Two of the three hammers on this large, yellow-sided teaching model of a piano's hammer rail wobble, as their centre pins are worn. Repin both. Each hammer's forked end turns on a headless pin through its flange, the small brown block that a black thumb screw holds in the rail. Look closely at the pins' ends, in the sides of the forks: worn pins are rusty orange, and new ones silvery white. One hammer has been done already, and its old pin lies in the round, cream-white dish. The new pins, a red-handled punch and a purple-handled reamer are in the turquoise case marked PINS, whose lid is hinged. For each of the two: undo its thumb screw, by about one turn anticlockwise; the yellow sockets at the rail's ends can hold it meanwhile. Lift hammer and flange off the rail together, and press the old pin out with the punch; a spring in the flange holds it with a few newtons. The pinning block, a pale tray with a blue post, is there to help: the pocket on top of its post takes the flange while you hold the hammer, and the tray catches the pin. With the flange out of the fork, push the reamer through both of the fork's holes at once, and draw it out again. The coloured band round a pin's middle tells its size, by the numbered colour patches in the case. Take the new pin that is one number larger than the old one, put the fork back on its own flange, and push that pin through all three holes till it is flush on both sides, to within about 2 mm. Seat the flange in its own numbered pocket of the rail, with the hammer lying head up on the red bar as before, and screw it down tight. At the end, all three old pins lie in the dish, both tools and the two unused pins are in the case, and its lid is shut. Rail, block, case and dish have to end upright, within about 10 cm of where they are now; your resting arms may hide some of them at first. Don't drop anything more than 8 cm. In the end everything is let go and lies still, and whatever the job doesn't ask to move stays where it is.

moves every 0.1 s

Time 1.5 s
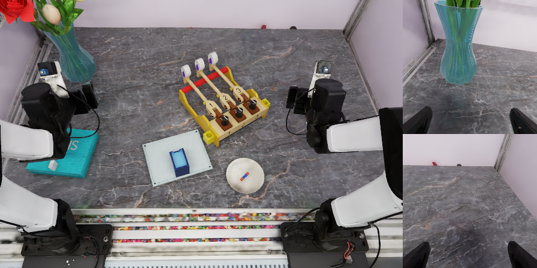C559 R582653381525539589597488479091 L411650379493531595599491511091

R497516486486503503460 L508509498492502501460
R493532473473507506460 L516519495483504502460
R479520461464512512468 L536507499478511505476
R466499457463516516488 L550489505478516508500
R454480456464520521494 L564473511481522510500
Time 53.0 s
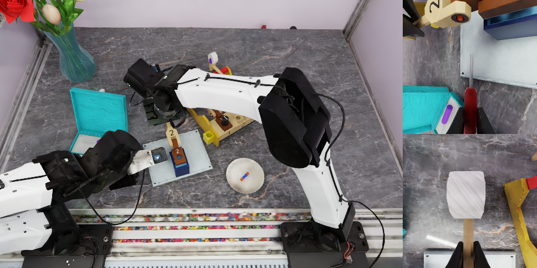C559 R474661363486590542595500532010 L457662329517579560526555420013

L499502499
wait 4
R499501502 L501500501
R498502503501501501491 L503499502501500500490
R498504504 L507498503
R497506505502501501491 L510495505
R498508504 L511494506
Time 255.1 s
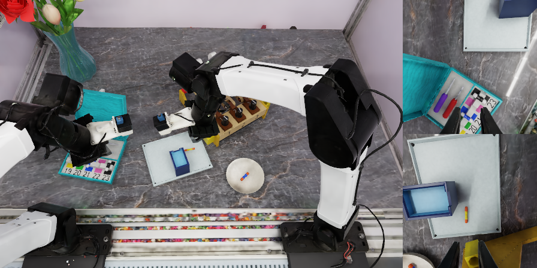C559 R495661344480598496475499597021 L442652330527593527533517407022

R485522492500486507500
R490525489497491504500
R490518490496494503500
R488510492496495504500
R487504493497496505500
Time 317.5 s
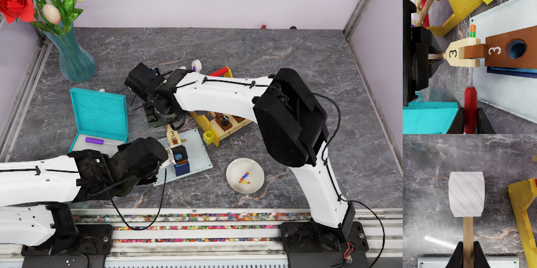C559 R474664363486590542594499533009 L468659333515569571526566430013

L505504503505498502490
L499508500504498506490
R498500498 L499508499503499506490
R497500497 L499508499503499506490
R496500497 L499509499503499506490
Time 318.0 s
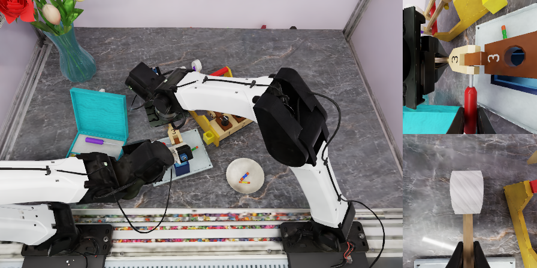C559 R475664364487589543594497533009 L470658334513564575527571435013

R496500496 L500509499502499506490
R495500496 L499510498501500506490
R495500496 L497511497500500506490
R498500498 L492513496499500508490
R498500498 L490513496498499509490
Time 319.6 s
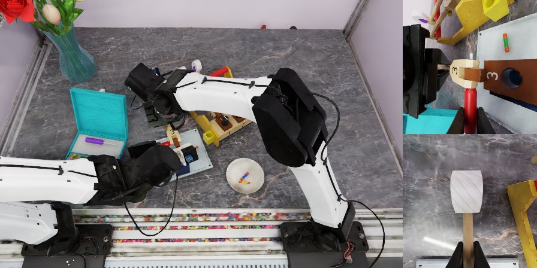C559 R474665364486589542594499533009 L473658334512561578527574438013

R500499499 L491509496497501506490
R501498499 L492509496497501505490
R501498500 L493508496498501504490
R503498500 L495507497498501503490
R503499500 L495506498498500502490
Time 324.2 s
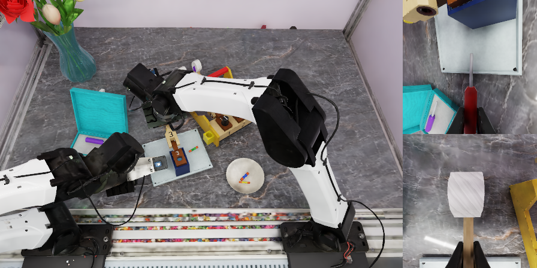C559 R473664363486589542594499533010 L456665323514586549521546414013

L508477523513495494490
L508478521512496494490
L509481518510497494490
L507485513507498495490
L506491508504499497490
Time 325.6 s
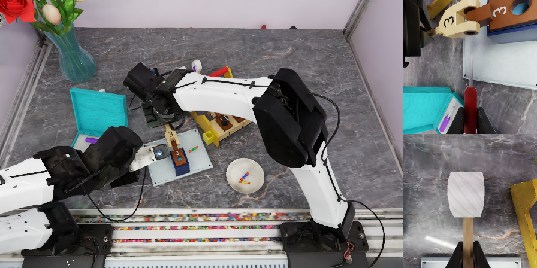C559 R473664363485589542594500534010 L458660329516579559527554420013

R501502499
R501502499
R501502499
R501502500
hold
R501502499
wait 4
R501499502 L497504489489511500490
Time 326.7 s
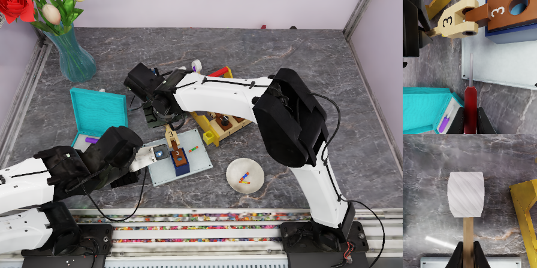C559 R473664363485589542594500533010 L458660329517580558526553419013

R501496504502500500491 L494508478478522500490
R500493507503500500491 L475496484471530496490
R499490509504500501491 L463483491468537491490
R497487513506500501491 L445487507469538491490
R495483517507500502491 L440498512469542491490
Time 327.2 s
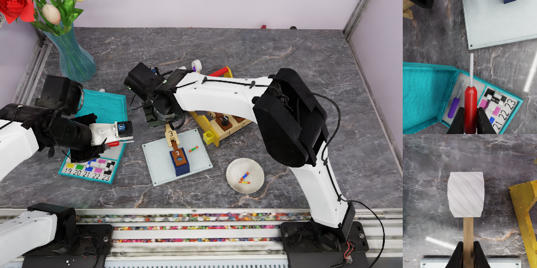C559 R473664364484589543594501533010 L437656336525593527514524404013

R493479523510500503491 L449520510474538492490
R491475527512500503491 L457527510482531493490
R492475528513500503491 L482524498490524493490
R493477525512499502491 L497518492494516494490
R497483519509499501491 L504510489495509495490
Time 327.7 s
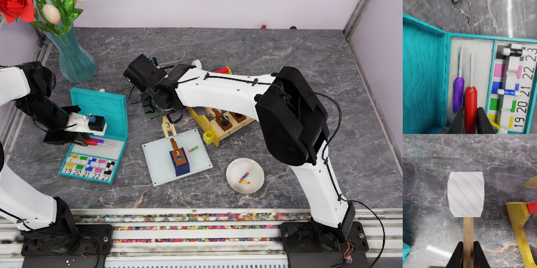C559 R471659369480585549594503533010 L421667343531595499487503401013

R499487514507499500491 L506504490496505495490
R499488511506500499491 L506502490496502496490
R499489510505500499491 L506502490496501496490
R500489509505500499491 L506501490496500496490
R500489509505500499491 L506501490496500496490
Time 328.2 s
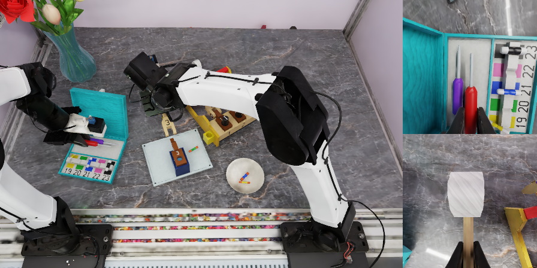C559 R471658371480583551594502533010 L422667343532595498485503401013

R500491507504500499491 L506502490496500496490
R500493505503500499491 L505502490496500497490
R500496503 L504502491496500497490
L502501494497500498490
R501502500 L501500496
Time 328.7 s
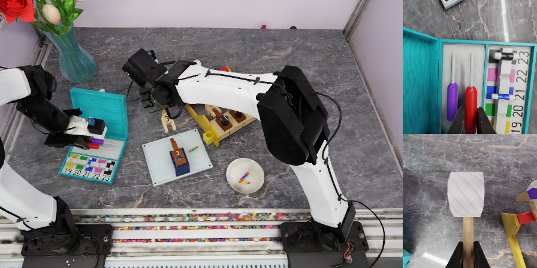C559 R470656373480582554594500534010 L423667340535593495485501401013

R501502499
R501502499
R501502499
R500502499
R500502499
R501502499
R500502499
R500502499
R500502499 L499506503501500501490
L499512506502500501490
L499515505
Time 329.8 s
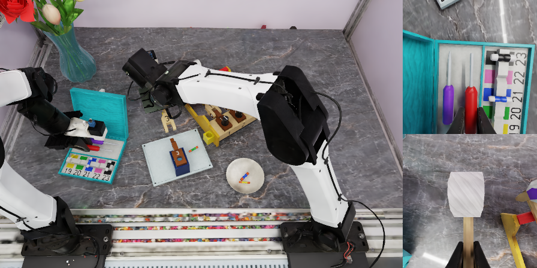C559 R470656373480582554594500534010 L423669339536593494485500401013

L498515506
L499512505501500501490
L499509505
L499507504
L499505504
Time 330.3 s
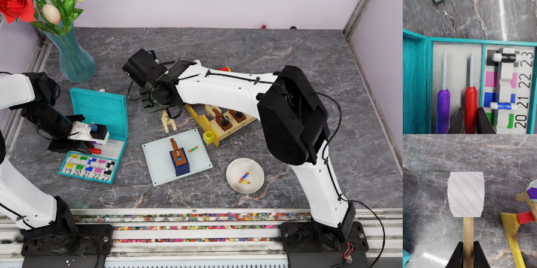C559 R471656373481582554594500534010 L423672339536593494485499401013

L499504505
L498503505
L498503505
L499503505
L499502504
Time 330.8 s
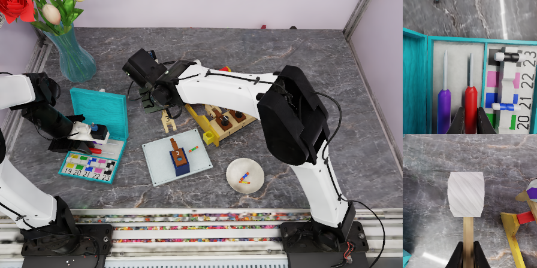C559 R471656373481582554594500534010 L423673340536593494485500401013

L499501503
L499500502
hold
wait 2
L499500501500500500514
L499500500500500500508
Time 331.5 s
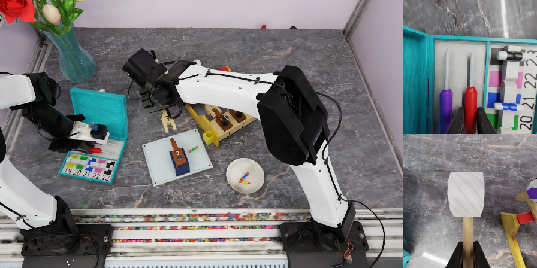C559 R471656373481582554594500534010 L423673340536593495485500401018

L499500500500500500506
hold
hold
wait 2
L500490497498500500500
L501481493496500500500
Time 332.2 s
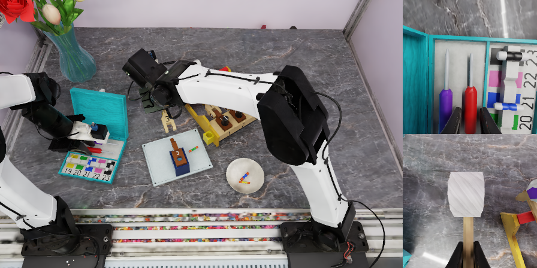C559 R471656373481582554594500534010 L423672340536593494485500401021

L501473507498500501500
L502469520501500502500
L503482522
L505499514
L505509500496500500500
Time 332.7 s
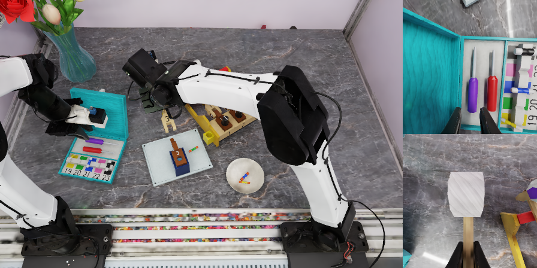C559 R471656373480582554594500534010 L422665348534594498484503401021

L504508498496500500500
L503502500
L502500500
L502500500
L502500500
L502500500
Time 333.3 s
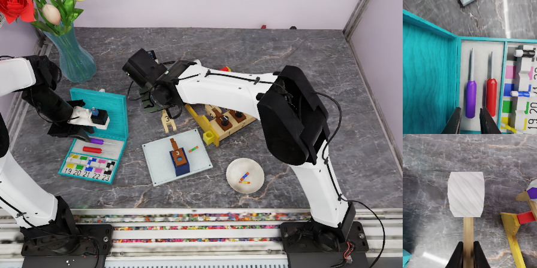C559 R471656373480582554594500534010 L423667347534594495484500401021

hold
hold
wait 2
L500502501501501500500
L500505502502502500500
L500508502502503500500
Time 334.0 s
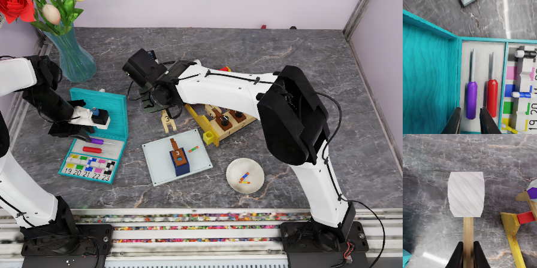C559 R471656373480582554594500534010 L423668348533594495484500401021

L500511502502503500500
L501513500501503500500
L501515498
L501514495
L501513494499502500500
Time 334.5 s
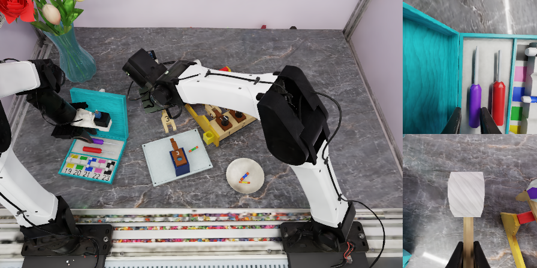C559 R471656373480582554594500534010 L423671348533594495483501401021

L501509494
L501507496
L501506496
L501506496
L500506496
L501505495
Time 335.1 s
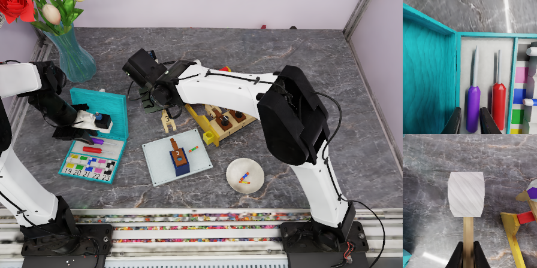C559 R471656373480582554594500534010 L423673348533594495483501402021

L500503496
L500501498
hold
L500500499500500500479
L500500499500500500480
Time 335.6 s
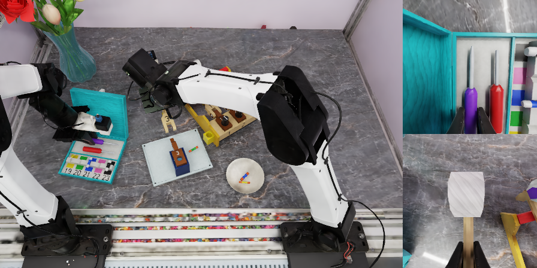C559 R471656373480582554594500534010 L423673347533594494482501402013

L500500499500500500488
L500500500500500500488
L500500499500500500488
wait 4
L501492495498500499490
L502483491495499499490
L502470496499497500490
L502457504504495501490
L510449513518487505490
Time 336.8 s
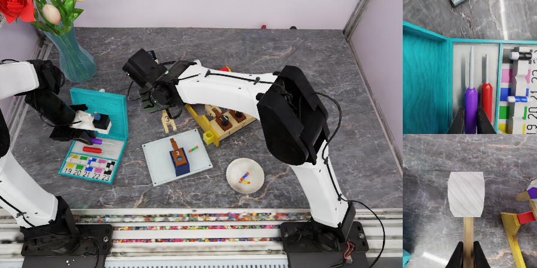C559 R471656373481582554594500534010 L424667346533594495483501401013

L520448514528480507490
L529458506532474508490
L529468505534469506490
L527478507535465504490
L525481509537462501490
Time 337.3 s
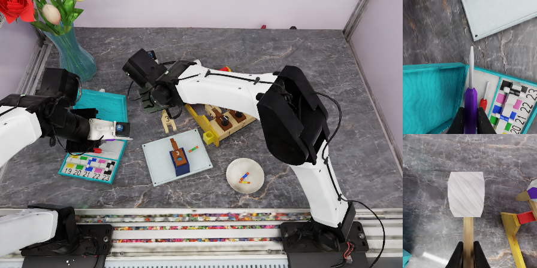C559 R471656373481582554594500534010 L438657339519592535501535407013

L529480509536464496490
L532477510536467492490
L531479513528474489490
L530483515519481488490
L522486519512485490490
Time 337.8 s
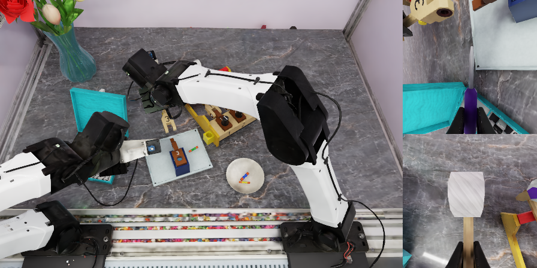C559 R471656373481582554594500534010 L452658335511579560517558420013

L520490518508490492490
L515487516507493492490
L512482516508494492490
L510479516509495492490
L509479515508496492490
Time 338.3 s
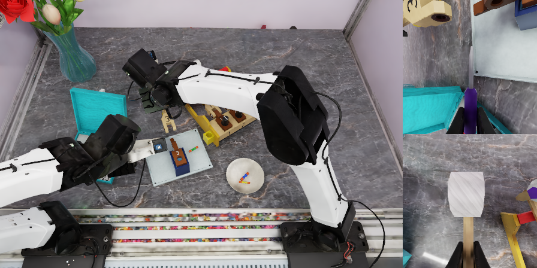C559 R471656373481582554594500534010 L454661336509579560521558421013

L509480514508497493490
L509480514508497493490
L509481513507497494490
L507484510505498495490
L504490506503499497490
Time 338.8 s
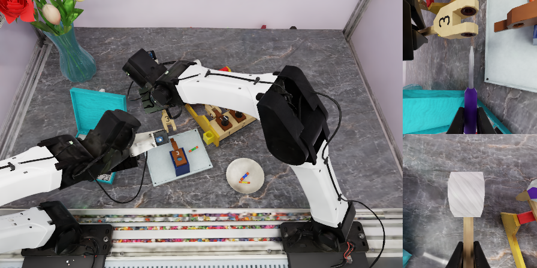C559 R471656373481582554594500534010 L456656339511575565526561425013

L501497502
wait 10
L500501499
L501501499500501500490
L502501499
L503501500
L503501500500500499490
L504500500
L504500501501500499490
L504500502502499499490
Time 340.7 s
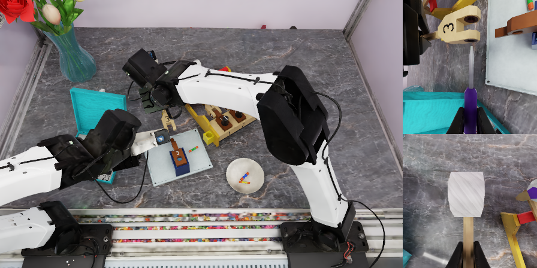C559 R471656373481582554594500534010 L457655339513574566526561425013

L504500503
L504500504503498499490
L505501504503498500490
L505500504503498500490
L505502503
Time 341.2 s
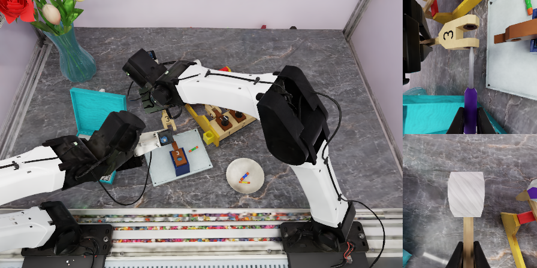C559 R471656373481582554594500534010 L459655340513573567525563427013

L504502503502499500490
L504501502
L503501502
L502501501
L501502501
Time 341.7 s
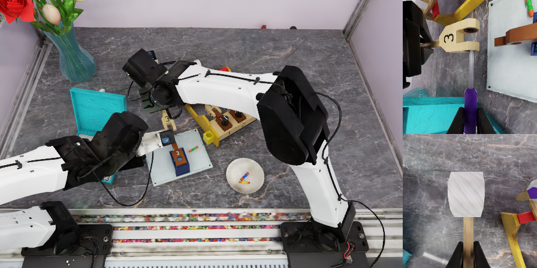C559 R471656373481582554594500534010 L460655340512572568524564427013

L501502501
L501502501
L501502501
L500502500
hold
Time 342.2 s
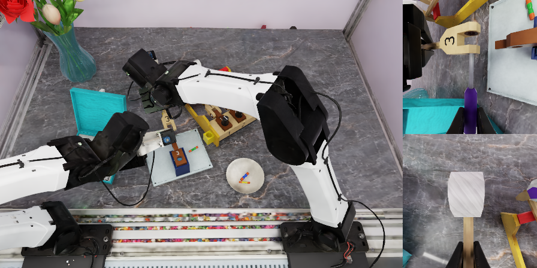C559 R471656373481582554594500534010 L460655340513572569525564428013

L498502500
L498502499
L498502499
L498502499
hold
hold
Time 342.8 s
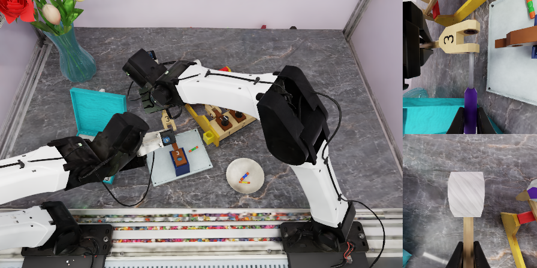C559 R471656373481582554594500534010 L460656340512572569525564428013

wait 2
L502498502502499500490
L503497504504498500490
L506497505505498501490
L508498506506499501490
L508498505505499501490
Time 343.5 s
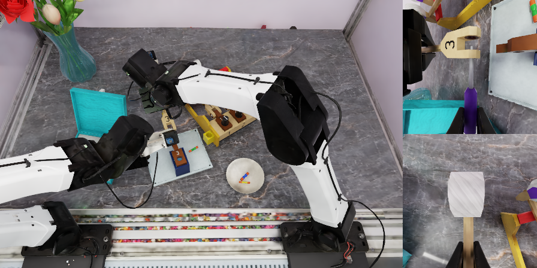C559 R471656373481582554594500534010 L462656341511569571525568431013

L507497505505499501490
L507496505505499501490
L507496506506498501490
L510495508508498500490
L511494509509498500490
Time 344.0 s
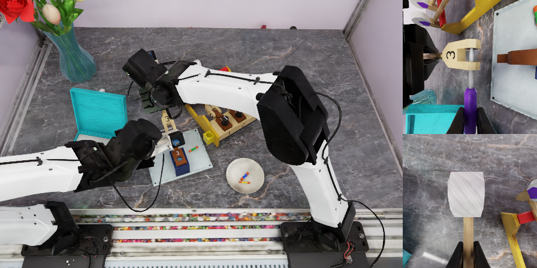C559 R471656373481582554594500534010 L465656342509565576523572435013

L512497506508499502490
L512501503506500503490
L508501502504500502490
L504500502
L502499501
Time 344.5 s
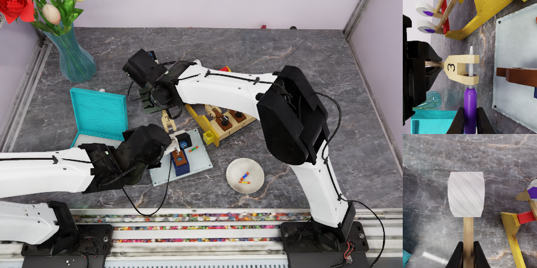C559 R471656373481582554594500534010 L468656343508560579522577439013

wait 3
L498503498497501501490
L495505496494501501490
L492505494492501500490
L490505492490502499490
L487505492489502499490
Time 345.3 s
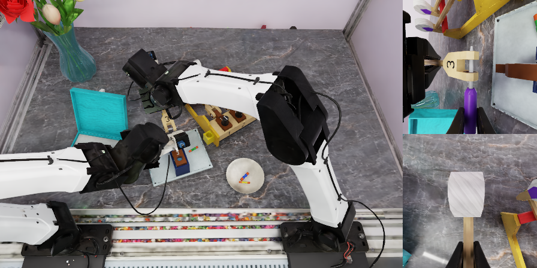C559 R471656373481582554594500534010 L466656342509563577523574437013

L488505492490502499490
L489505492490502499490
L489505492491502499490
L488504492491502499490
L488504491491502499490
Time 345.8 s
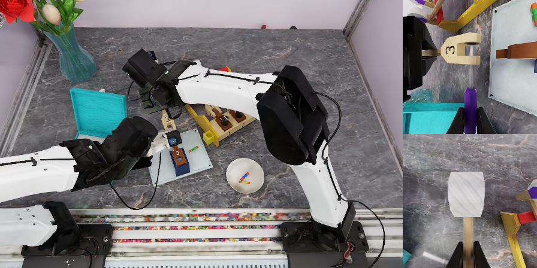C559 R471656373481582554594500534010 L462656341511569572525568431013

L489504491491503499490
L489505491491503499490
L489505491491503500490
L489505491491503500490
L489504491492503500490
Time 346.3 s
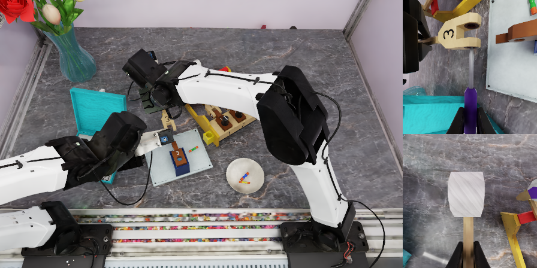C559 R471656373481582554594500534010 L458656340512573567527563427013

L489503491492503500490
L486500491495502499490
L483498491497501499490
L487499492
L493502493498502501490
